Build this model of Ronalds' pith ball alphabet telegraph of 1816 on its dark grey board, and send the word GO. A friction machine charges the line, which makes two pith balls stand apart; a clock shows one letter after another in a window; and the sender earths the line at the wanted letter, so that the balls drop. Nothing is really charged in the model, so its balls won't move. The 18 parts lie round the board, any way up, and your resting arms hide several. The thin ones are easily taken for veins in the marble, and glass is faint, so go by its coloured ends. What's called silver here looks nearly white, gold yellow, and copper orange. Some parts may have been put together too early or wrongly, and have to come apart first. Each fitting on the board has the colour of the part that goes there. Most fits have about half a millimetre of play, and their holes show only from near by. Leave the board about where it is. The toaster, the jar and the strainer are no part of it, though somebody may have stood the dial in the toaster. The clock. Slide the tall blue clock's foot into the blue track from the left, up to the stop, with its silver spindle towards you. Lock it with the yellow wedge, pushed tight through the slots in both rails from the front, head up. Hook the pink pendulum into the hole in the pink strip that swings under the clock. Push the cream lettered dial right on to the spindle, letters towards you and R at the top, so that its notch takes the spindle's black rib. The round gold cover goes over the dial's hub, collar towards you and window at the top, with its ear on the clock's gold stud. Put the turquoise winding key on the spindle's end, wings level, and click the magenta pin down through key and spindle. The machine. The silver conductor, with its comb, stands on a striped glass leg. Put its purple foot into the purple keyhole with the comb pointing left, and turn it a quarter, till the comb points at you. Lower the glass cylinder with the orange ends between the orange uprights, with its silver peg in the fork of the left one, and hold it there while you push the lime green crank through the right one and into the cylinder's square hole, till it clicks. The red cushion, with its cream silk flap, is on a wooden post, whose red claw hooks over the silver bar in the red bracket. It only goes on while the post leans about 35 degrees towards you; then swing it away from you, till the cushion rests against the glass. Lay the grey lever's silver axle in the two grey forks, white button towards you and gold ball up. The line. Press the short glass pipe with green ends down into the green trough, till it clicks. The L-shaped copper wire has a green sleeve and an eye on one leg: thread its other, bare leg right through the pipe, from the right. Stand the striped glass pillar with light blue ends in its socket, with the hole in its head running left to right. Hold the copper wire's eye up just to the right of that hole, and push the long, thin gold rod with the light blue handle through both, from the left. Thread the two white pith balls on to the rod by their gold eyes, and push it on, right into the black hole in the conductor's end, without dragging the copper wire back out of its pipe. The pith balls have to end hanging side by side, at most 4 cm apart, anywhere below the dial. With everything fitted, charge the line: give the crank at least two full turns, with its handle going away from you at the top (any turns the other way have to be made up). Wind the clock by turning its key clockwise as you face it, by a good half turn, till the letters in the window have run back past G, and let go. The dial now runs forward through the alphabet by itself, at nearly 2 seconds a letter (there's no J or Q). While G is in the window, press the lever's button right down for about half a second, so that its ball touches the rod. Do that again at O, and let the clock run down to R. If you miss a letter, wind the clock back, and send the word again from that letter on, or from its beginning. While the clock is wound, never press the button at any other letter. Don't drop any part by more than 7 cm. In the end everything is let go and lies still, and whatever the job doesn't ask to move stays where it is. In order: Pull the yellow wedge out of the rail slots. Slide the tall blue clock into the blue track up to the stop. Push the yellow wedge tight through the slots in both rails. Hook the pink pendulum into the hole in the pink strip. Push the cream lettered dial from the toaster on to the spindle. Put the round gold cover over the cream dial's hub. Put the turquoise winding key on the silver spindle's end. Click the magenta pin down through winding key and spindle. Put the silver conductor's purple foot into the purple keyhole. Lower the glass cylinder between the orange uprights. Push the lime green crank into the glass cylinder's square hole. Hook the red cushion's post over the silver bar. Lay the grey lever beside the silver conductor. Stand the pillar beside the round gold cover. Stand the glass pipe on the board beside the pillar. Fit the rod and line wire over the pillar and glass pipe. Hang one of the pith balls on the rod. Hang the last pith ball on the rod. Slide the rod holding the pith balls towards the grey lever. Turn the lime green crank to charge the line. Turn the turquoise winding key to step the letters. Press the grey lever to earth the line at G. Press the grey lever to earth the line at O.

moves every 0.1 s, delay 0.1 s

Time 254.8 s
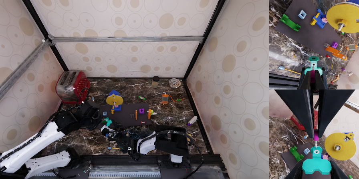C551 R460678327439508579565449556045 L452669329529584546565447555009

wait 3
R504498508498508508490 L493492495504506504492
R508497515496515516490 L486483491508513508492
R510501523494523523490 L477479493516522511492
R511505528493527528490 L472480497522528513492
R511507532492529530490 L469491503526532515492
R513507534492530531490 L473504506526535517492
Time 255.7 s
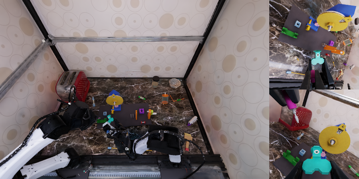C551 R462680332455503589583463542045 L444660327533576556576444533009

R512506539493529529490 L478511509525536517492
R510508543494526527490 L485511513526537516492
R507508541495520520490 L488507514528538514492
R503509538496514513490 L490506515529538513492
R501510523497507506490 L490505516530538514492
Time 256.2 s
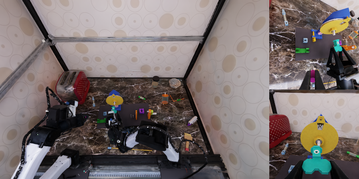C551 R464680348486500599599496514045 L428664330535567565590457496009

R498511511498503501490 L490505516530538514492
R498513503 L489505515530537514492
R497513501 L488507515529536513492
R496512501 L488506513528534512492
R496511501 L488505512528533511492
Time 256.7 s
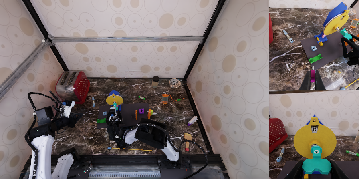C551 R465680353492500600600502508045 L417668336545557569589478459009

R497509501 L490503509524527509492
R498505500 L492500507520522506492
L499494504516516503492
L504490502512511501492
L508491499508507498492
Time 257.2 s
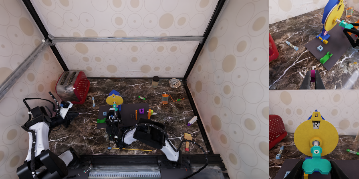C551 R465683353492501600600499508045 L409673340556550566578497437009

L508493499505505497492
L507494499504503496492
L506494499503503495492
L505495500502502495492
L504497500501501496492
